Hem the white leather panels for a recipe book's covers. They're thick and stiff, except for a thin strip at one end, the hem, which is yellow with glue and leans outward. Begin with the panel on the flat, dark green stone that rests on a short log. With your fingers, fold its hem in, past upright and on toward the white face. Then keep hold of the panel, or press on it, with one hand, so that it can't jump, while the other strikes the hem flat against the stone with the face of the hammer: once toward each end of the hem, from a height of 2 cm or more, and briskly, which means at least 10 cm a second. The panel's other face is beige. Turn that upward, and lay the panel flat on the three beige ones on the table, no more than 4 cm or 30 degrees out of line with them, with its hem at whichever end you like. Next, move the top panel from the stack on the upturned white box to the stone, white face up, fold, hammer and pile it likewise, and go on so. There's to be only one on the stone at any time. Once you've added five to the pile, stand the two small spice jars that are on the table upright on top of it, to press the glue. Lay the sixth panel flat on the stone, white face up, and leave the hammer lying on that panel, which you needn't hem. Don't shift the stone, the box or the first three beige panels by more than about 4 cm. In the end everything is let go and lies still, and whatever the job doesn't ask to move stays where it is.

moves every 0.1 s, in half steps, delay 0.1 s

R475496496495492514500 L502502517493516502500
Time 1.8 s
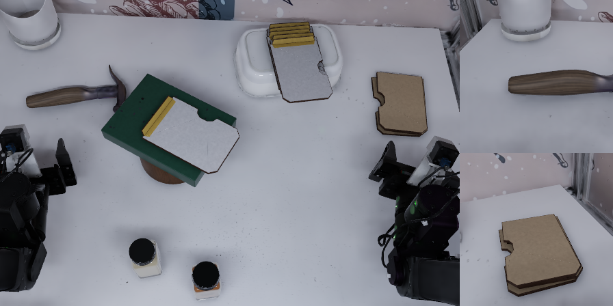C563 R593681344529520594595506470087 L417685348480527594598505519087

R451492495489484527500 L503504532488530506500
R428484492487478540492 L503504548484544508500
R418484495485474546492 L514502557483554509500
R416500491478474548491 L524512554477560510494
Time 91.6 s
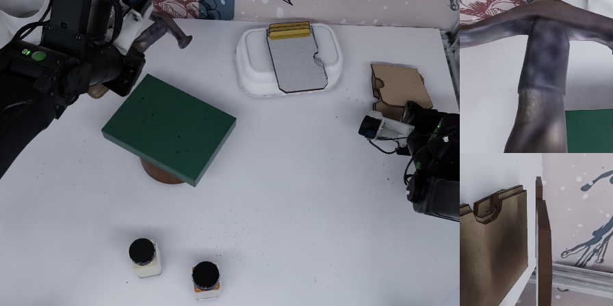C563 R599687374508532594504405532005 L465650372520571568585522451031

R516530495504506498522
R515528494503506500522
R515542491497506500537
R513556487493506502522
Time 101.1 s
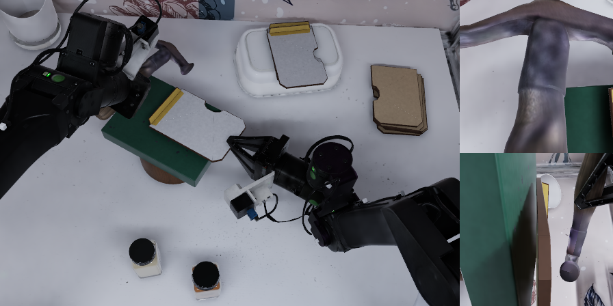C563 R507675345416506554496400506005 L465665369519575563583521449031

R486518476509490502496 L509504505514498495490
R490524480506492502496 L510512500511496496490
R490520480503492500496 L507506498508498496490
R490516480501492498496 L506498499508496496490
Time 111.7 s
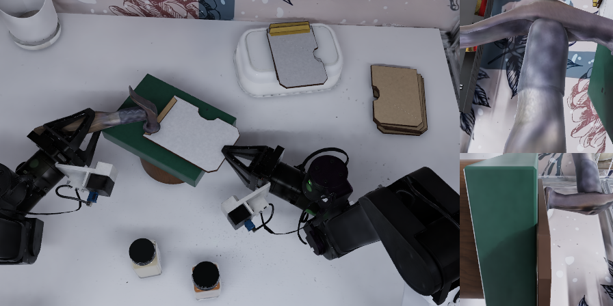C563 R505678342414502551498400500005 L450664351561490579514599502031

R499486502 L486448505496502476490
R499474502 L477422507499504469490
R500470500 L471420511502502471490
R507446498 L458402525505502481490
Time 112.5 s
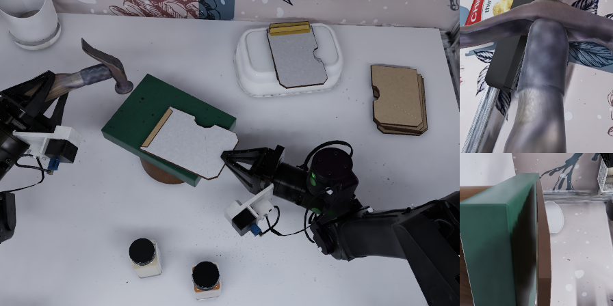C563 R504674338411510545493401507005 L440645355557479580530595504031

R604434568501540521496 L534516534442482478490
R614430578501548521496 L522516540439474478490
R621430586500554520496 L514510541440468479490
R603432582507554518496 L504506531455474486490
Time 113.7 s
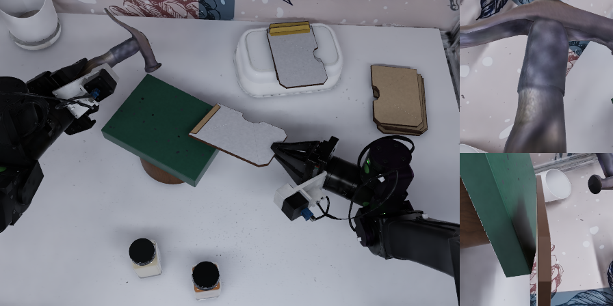C563 R527672341415513551504405530005 L450650365534524591556572459031

R621424589514562511496 L526470515471482485490
R610422583518558509496 L521474512476486489490
R590420577525552507496 L514482505485492493490
R588412576529550505496 L510492503481490493490
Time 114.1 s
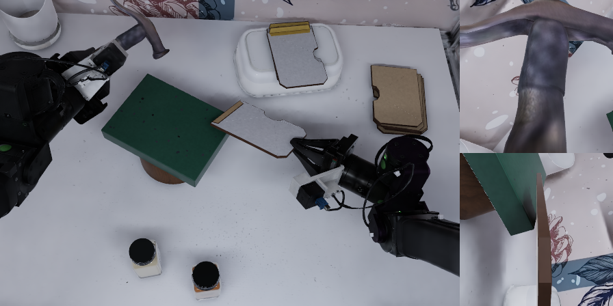C563 R535673344420517558509409539005 L454647367530533590563563456031

R600408580529552505496 L518490509476488492490
R598408579530550503496 L520476510483492492490
R584404575534546501496 L516470505494496495490
R581396572540544501496 L514474501492496494490
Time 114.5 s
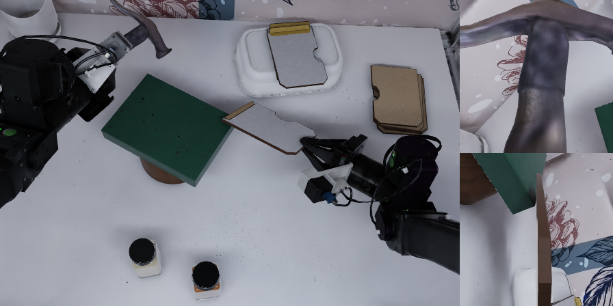C563 R539675345423520561513412545005 L455649369526542587568556452031

R576394572541544499496 L514476501494498495490
R576394572544542499496 L516468502
R569392571545540497496 L514466501
R567392570548540497496 L513466500506502499490
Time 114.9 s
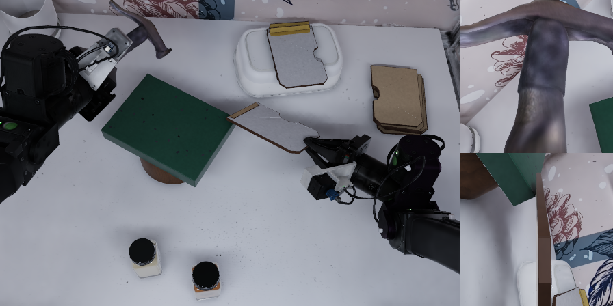C563 R541675345424521562514413548005 L455650369525547585570552451031

R565390570548540497496 L513464503507502501490
R565390570548540497496 L513462503508504499490
R558388565550536498496 L512466504508504499490
R552390558548530497496 L512476504500500497490
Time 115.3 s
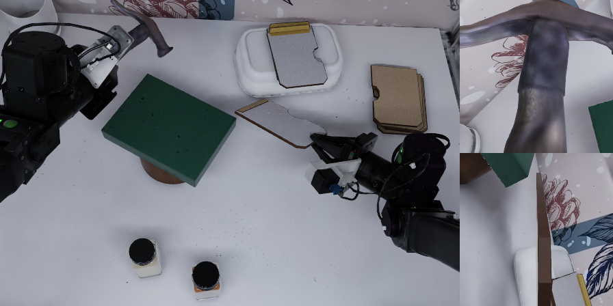C563 R545674348429522567517413547005 L455648369524546585570552452031

R546408545541526499496 L512488504492498497490
R542428535534522498496 L512496504488494496490
R535440530528518499496 L508510503485494496490
R534440528528516499496 L504520501482492497490
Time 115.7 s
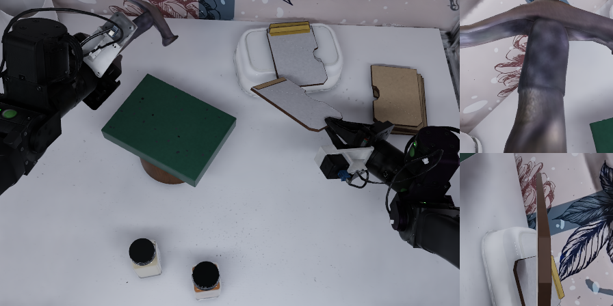C563 R550669352435518573521411541005 L458643370526546585572550451031

R532440527528514499496 L502522501482492497490
R530442526527514498496 L503518502484492495490
R526444522527512498496 L502514501485494496490
R520444520527510498496 L500510500490496497490
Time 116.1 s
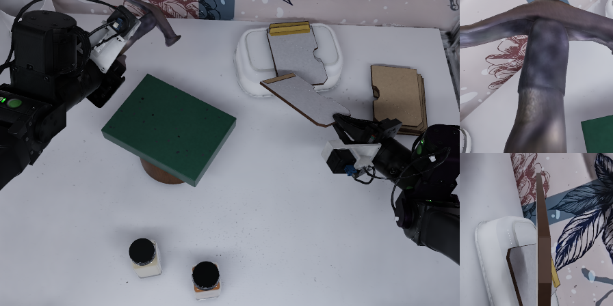C563 R554668354437518576523412541005 L459645371524551582574545450031

R515446519528510496496 L498512499493496499490
R511444519528508496496 L497512498
R511444519530508498496 L498510499
R511444519531508496496 L498510499
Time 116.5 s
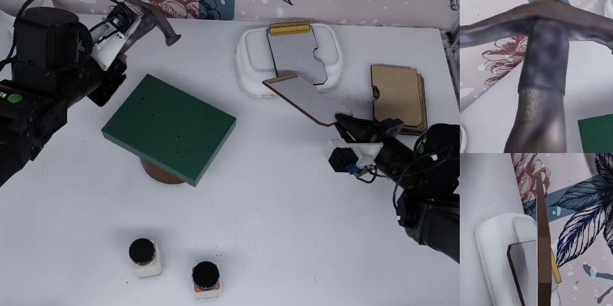C563 R554668354438519576524412542005 L459645371524553581575543450031

R511444519531508496496 L498508499
R511444519531508496496 L500506500
R509448515528506496496
R506452512525504497496
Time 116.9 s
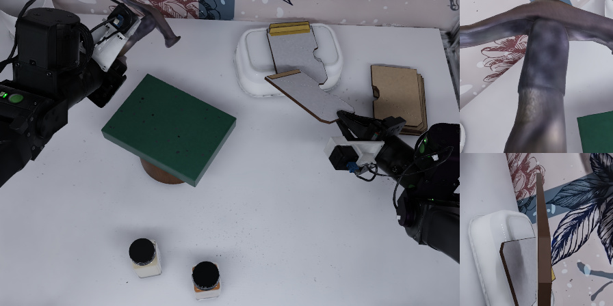C563 R555667355439517578524411538005 L459646370523554581575543450031

R504460508522502497496
R502468507517502498496
R500478503513500500496
R499486502508500499496
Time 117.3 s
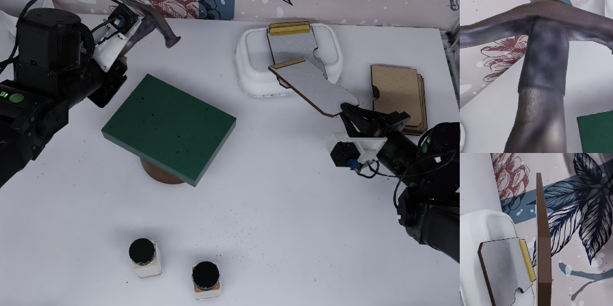C563 R556663356441512580524408531005 L459646370523554581575543450031

R500492500
hold
R498504499
R498504499
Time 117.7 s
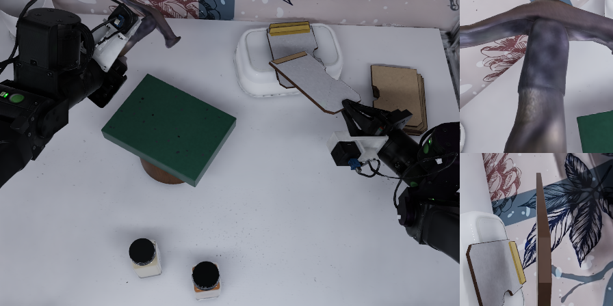C563 R556661356441509580524407528005 L459646370523554581575543450031

R498504499
R498504499
R498504499
R498504499
R500504500
R500504500
R501504498
R498504499471504538496 L507508501486494495490
R500504500443508577496 L517514501471488488490
R500504500418512609496 L524518501459482484490
R501504498406512625496 L525518497453478482490
R500504500402514634496 L510516490464482487490
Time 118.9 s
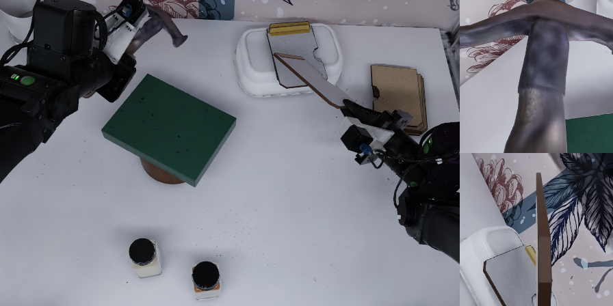C563 R556661356441509580552429547005 L463648372523562575580533449031

R500504500398514639496 L498516483475486493490
R500504500397514640496 L489516481484492498490
R500504500396514642496 L490508487490494500490
R500504500396514642496 L493500492494496501490
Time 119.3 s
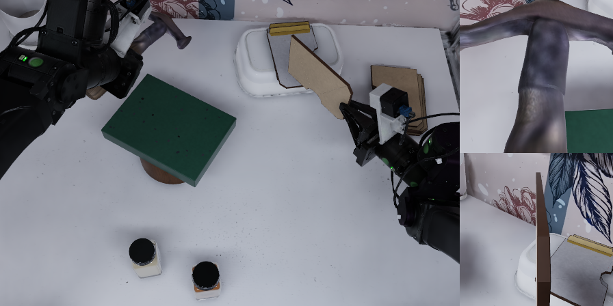C563 R555661356441510580580501559005 L464650371521569569584523451031

R500504500396514642496 L494498495
R525512510422524614496 L496494499
R549522518445532584496 L497494500
R570530524464540560496 L499496502
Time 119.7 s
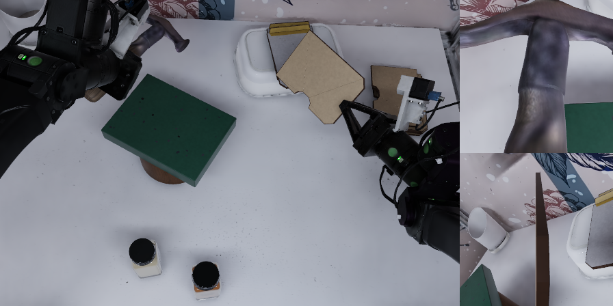C563 R556660357442509581562570536005 L463650370520571568585522452031

R582540528471544548496
R584544529475544542496
R584540529479546537496
R584538529480546535496
